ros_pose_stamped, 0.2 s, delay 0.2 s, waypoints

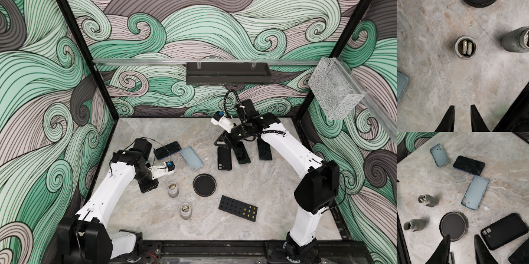R 373 -23 242, 18 65 -74, 83 -50 -24, 30. L 221 243 149, 12 -17 -98, -90 -44 -4, 21. Camera -135 62 908, 64 0 -77, 0 -100 0
right_pose: {position: {x: 0.3732, y: -0.0233, z: 0.2415}, orientation: {x: -0.831, y: -0.421, z: -0.245, w: 0.269}}
right_gripper: {position: 0.0296}
left_pose: {position: {x: 0.2213, y: 0.2431, z: 0.1494}, orientation: {x: 0.843, y: -0.527, z: 0.098, w: 0.040}}
left_gripper: {position: 0.0214}

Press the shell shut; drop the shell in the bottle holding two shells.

right_pose: {position: {x: 0.3735, y: -0.0231, z: 0.2418}, orientation: {x: -0.829, y: -0.426, z: -0.241, w: 0.271}}
right_gripper: {position: 0.0305}
left_pose: {position: {x: 0.2279, y: 0.2513, z: 0.1546}, orientation: {x: 0.836, y: -0.536, z: 0.103, w: 0.052}}
left_gripper: {position: 0.0222}
